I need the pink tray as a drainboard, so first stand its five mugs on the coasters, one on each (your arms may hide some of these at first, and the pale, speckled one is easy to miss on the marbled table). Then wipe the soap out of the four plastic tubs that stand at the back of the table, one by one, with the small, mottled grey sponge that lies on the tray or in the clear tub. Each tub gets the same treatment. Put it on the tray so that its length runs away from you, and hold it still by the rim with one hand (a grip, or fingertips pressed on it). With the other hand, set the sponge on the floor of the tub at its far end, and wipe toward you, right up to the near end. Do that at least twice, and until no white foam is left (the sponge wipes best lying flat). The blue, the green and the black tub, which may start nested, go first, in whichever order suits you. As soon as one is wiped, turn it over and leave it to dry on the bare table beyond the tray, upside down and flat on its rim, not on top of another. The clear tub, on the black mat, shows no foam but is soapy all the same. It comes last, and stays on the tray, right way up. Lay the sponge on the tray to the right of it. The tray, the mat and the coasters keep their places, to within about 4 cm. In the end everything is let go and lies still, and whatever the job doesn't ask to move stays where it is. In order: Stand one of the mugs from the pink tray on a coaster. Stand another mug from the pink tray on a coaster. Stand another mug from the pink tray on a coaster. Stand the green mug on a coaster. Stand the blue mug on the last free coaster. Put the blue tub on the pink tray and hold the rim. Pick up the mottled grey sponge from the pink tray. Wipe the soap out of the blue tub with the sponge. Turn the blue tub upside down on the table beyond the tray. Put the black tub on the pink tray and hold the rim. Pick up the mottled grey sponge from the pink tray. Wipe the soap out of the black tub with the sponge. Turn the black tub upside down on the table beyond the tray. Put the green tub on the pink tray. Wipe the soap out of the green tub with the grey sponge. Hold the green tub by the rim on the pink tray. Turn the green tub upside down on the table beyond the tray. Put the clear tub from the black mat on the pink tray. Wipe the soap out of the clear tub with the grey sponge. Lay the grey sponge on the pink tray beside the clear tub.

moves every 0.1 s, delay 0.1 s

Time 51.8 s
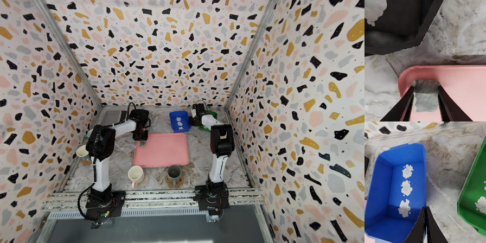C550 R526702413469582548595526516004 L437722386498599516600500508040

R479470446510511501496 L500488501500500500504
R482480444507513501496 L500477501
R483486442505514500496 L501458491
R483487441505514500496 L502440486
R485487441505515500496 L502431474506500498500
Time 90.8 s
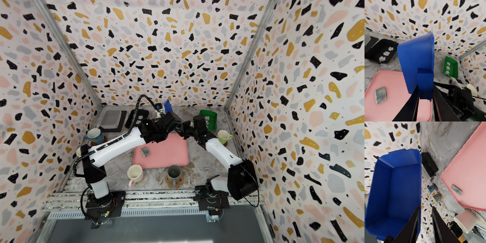C550 R501667378423538551508585449025 L488645373505551586594470513022

R529492488501496500500 L499507501
R511495489501493500500 L499508501
R503498492501494500500 L500507501
R498496495502495501500 L501506501
R497494497503496501500 L501504501
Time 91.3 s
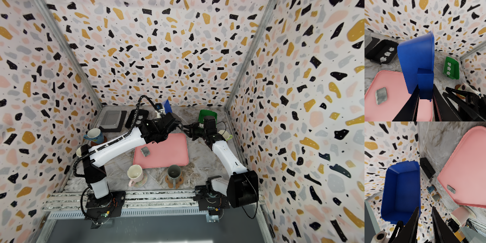C550 R511667376424540551508584446025 L487645374503551586595471514022

R498493499504497501500 L501504500
R498493499504497501500 L501503500
R499493500503498501500
R499494501503499501500
R500494501
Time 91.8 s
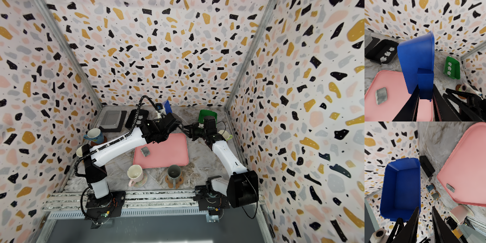C550 R511666375422539549509584447025 L487646374503551586595472514022

R500495502
R500495502
R500496502
R500498502
R500498502
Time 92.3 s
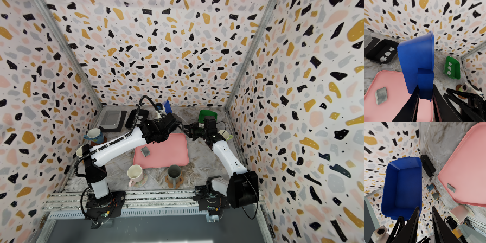C550 R511665375422538549509585449025 L487646374503551586595472514022

hold
hold
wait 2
R502502499501497495500 L494504503500502505490
R505505498503493491500 L488507507501504510490
R508510496505487482500 L478515514502508520490
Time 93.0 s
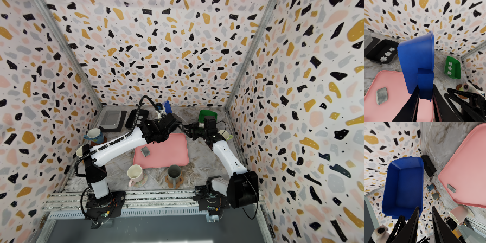C550 R511665375422538550511587451025 L487648374502552585596474513022

R510517492506482475500 L470513520504512526490
R511523488506478469500 L468505525507515529490
R513528483505476466500 L472496527509518529490
R515531481505475465500 L481493529509520529490
R518533481505476463500 L487495531509520530490
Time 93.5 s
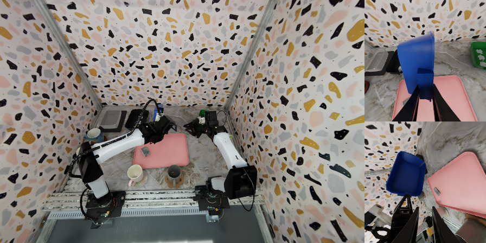C550 R514666376426554541545584470025 L474663383491552585599515502022

R520534480505476462500 L493498533509521530490
R520532480505476462500 L496501535509521531490
R520531480505476462500 L501504539509521531490
R520530480505476462500 L507508542508521532490
R521529481505476461500 L512514545507522532490
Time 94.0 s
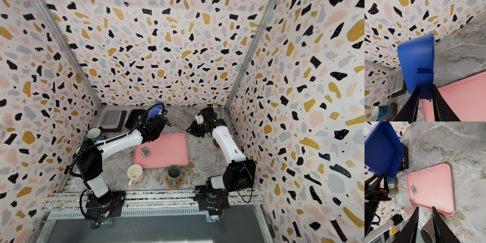C550 R520673373444576532580560498025 L466669395487544589581556485022

R523528483505477461500 L515517545506522533490
R524526484505477461500 L516514546507522532490
R525525485505478461500 L517511547508523532490
R523522487504482466500 L517507547509523531490
R522520488502485471500 L518503548510523530490
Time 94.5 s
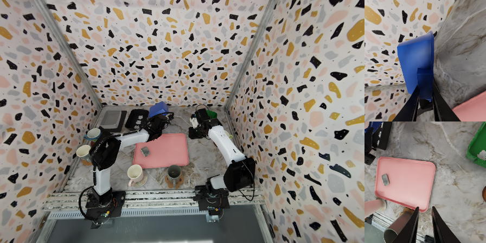C550 R525679369470590532593520530025 L465685411486540591541586469022

R519518488499491479500 L520499545512522527490
R515515487496496485500 L522496543513522524490
R511513487495498490500 L521498534513518514490
R509511487494499493500 L520502527512514506490
R508511487494500494500 L519505519512510499490
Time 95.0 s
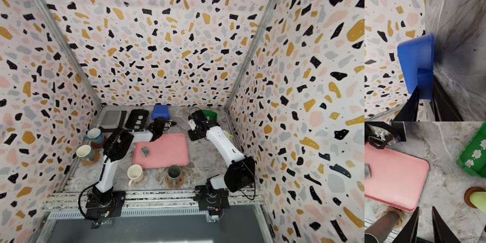C550 R528681370482592535592503540025 L466701423490536593499593464022

R507511486493500495500 L518509514510509495490
R506510488494501495500 L515511510508508494490
R504507491495500497500 L514512507505507495490
R502505495497501498500 L512510505503507496490
R501503498 L511510503502507497490
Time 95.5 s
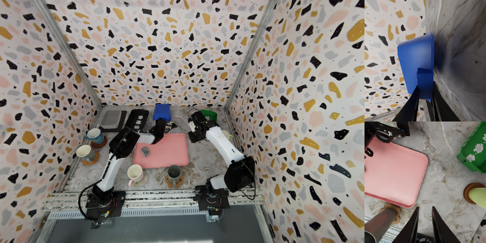C550 R530683367486594531592500540025 L468706426492528596498596472022

L511508502501507497490
L511506502500507497490
L511506501500507498490
L510505501499507498490
L511506501499507498490
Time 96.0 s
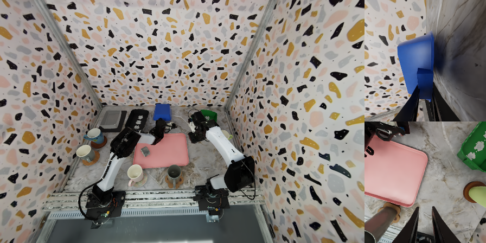C550 R530683366487595530592500540025 L468707427492526596499596474022

L511505501499507498490
L510505501499507498490
L509505501499506498490
L509504500499506498490
L508503499499505499490
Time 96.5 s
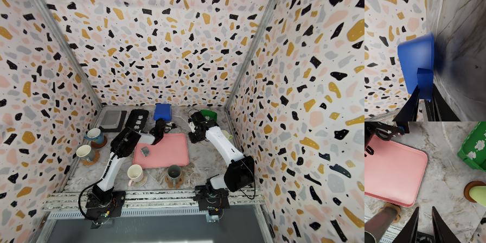C550 R530684366487595529592500539025 L468707427494526596499597474022

L507503499499504500490
L505503498
L502503498
L501503499
L499502499
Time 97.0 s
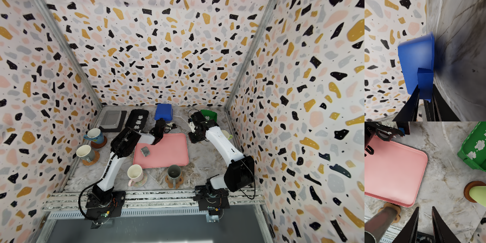C550 R530684366487595529592500539025 L470708428498526597499597474022

L499502499
L499502499
L499502499
L499502499
L499502499
L498502499
L498502499
L499502499
L499502499
L499502499
L498505498498499500508
L499509497496499500500
L499515496492499500500
L498520494489499500500
L498523493485499501514
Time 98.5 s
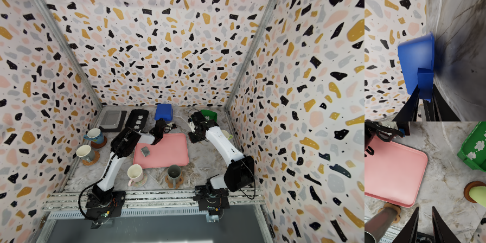C550 R530684366487595530592500539025 L470709427498527596500596473022

L497522494483499501500
L497511497486498500496
L498500500490497498495
L499498499493497498495
L499495499496497498500
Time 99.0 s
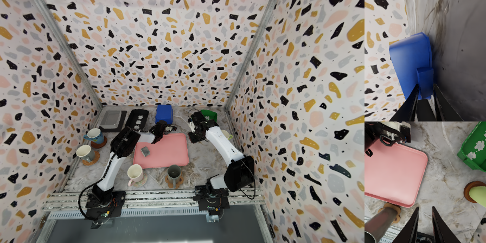C550 R530684366487595530592500539025 L470717425499544590498590456027

L498493499498497499500
L497492500
L498492500
L498491500
L498491500
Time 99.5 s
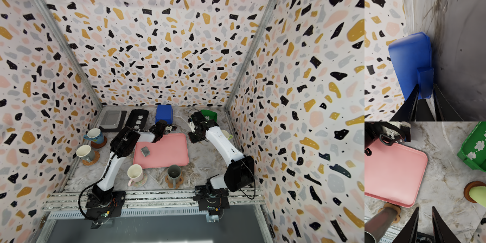C550 R530684366487595530592500539025 L470718425499546589499589454026

L498491500
L498491500
L499491501
L500490501
L500490502503499499500
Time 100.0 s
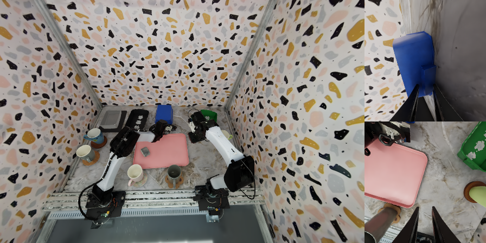C550 R530684366487595530592500539025 L469718424498549587499587451026

L500489503504499499500
L500489503504499499500
L500490503504499499500
L501488500504499499507
L501486498503499499507
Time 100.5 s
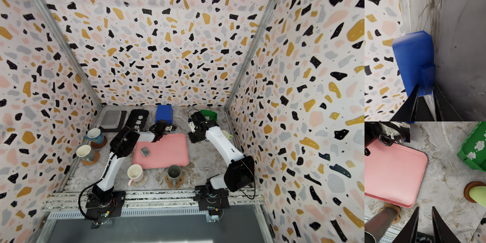C550 R530684366487595530592500539025 L469718424497549587499587451027

L501482492503499498500
L501479488503499498500
R489503500500499500540 L499465487501495490500
R477506499499498500540 L499453488498490483500
R455512499498496499524 L492444490495484474500
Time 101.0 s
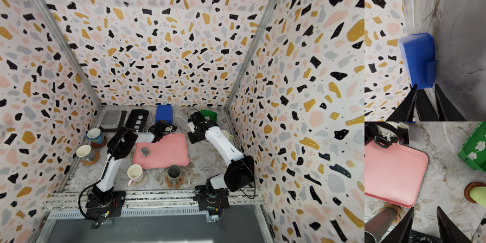C550 R528684366487595529591500541054 L470713420497550587501587450032

R442516501497497498505 L486441492493480469500
R432515504498498498500 L470453497491478465500
R430513506500499499500 L456469498489479463500
R431511507501500500500 L437487501487478463500
R431511506500501500500 L430497503486478463500
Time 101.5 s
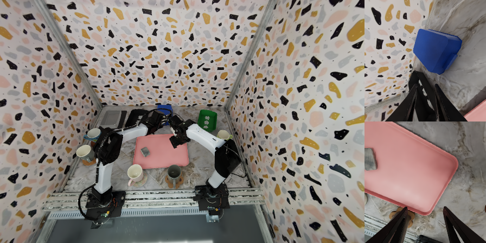C550 R502693363488597520585500552068 L461692417497557582543575449032

R431512506500501500500 L432504500486480462500
R430514505499500499500 L438507498486482461500
R432515503499499498500 L443508498487483461500
R434515502498499497500 L445508500488483461500
R437516500497498496500 L447512500489483461500
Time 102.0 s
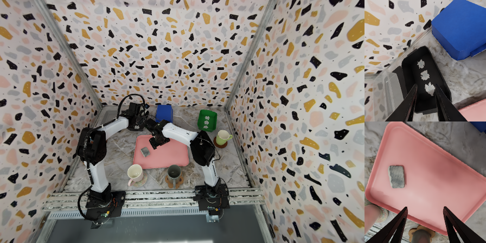C550 R470701364486598517581501558068 L430692419500570571583540461032

R439517498496498495500 L449514500489484460500
R454515496496499494500 L451518501490484460500
R469513494495499494500 L452523503490484460500
R494507493495501493500 L464526505492487466500
R506502494496502494500 L475529507492491471500
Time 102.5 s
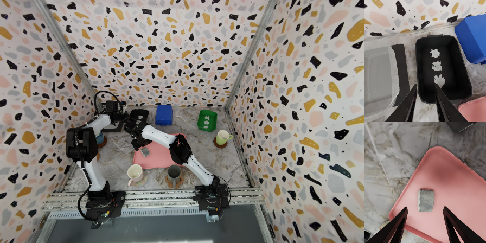C550 R443708365485598515577502563068 L403696418513575565599496486032

R514500496496502494500 L492521506495496480500
R512499497497502496500 L503510507498500487500
R508498499498502497500 L508504507501502492500
R508500500498502498500 L506503508501503494500
R506499500 L504503508501503495500
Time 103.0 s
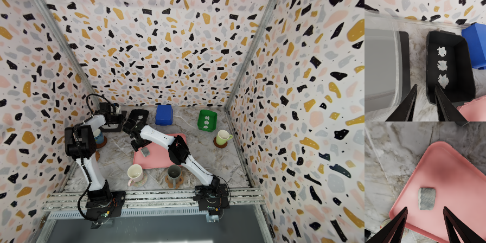C550 R444708363489599513578500563068 L398701418521576561597477495032

R505500501 L503504508501502496500
R504500501 L502505505501502497500
R502500501 L501506503
L500503503
L500500503
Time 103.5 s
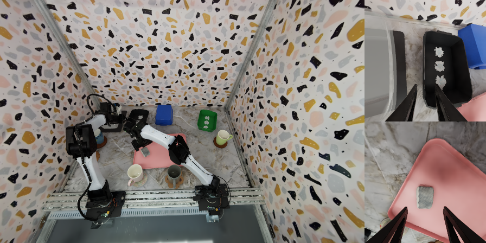C550 R445708364490599512579500562068 L399702419525575561596473493032

L499498503
L499498502
hold
hold
hold
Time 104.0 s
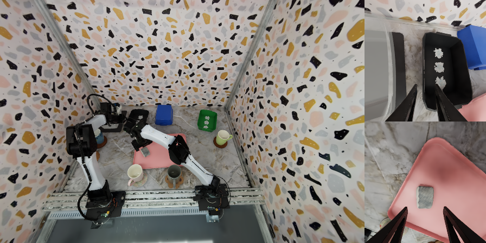C550 R446708364491599512579500562068 L399702420526574562596473492032

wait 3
R499498500
hold
R499498500
R499498500
R499498500
R499498500
R498498500
R498498500
R497503501 L500505499
R496509503501501500500 L501510499
R494519505500502500500 L501519499
R493530506500503500500 L502528498
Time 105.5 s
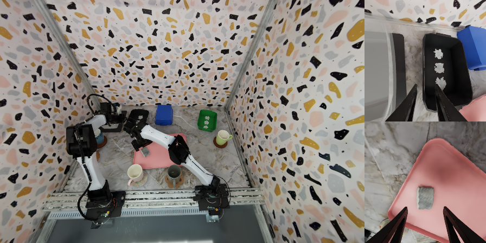C550 R445708364490599512579500561069 L399702420526574562596473492032

R494535505 L502532498
R497539504499502498500 L503531498
R498536503499501497500 L502524499
R499532503 L501517500
R499528503 L501511501
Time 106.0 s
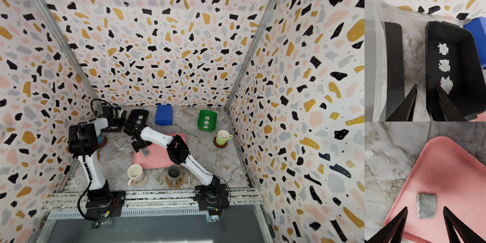C550 R443714365489599513580501560069 L400711419526574562596473492032

R501526502 L501509500
R501522502 L502509499
R502521501 L502510498
R503520501499501497500 L502510497
R503519501499501497500 L502511497
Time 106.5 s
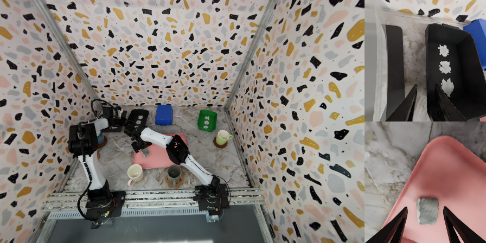C550 R443717365488598513580502560069 L400711420526573563596474492032

R503517501499501497500 L502509497
R502516501 L501506498
R503515501499501497500 L500502499
R503512501
R502505501
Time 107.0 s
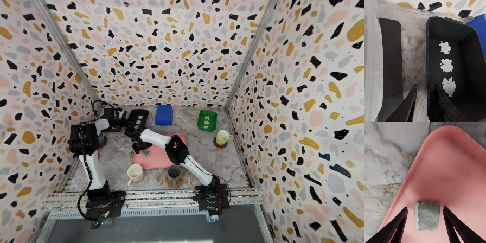C550 R443721365490599512580501560069 L400714419525575562596474493032

hold
R500498502
R500498501
R500497501501500500493 L500499500500499500468
R500497502501500500493 L500499500500499500468
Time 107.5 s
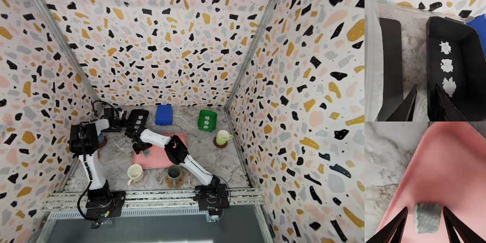C550 R443722365491599512580500560067 L400714419525575562596473493022

R500496501 L500499500500499500488
R500496501 L498500499
R500496501 L498500498
R500496500 L499500499
R500496500
R500497500
R500497500 L499495500
R500497500 L499490501
R500498500 L499478503
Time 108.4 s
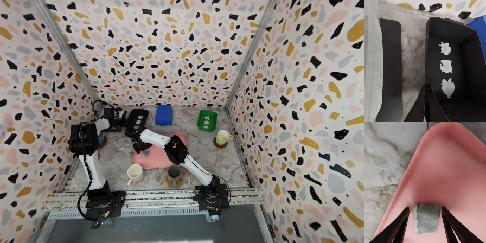C550 R443722365491599513580500559062 L400714420525574562596473493004

L500466505
L500454507
L502445510
L504444512505502499497
L505445513507502499497
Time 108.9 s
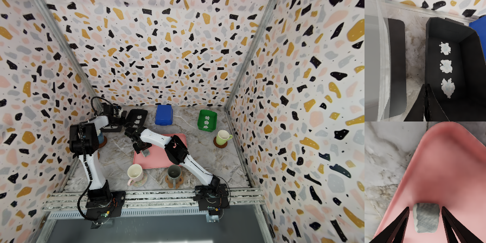C550 R443721365491599513580500559062 L399709419522579557597475497004

L506454511508502498497
L507459509508502498497
L506462509509502498497
L506460511510502498497
L506459513511502498497
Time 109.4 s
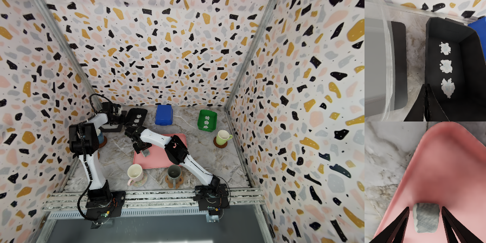C550 R443721365491599513580500559062 L399707419522581555597475498004

L506459513511502498497
L506461512510502498497
L505467510509502498497
L505480506506502498497
L504495502502502498497
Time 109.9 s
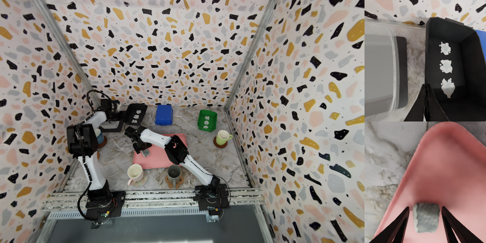C550 R443721365491599513580500559062 L399697422522576561597475495004

L502505501
L501507501
L500507501
L499507501
L499507501
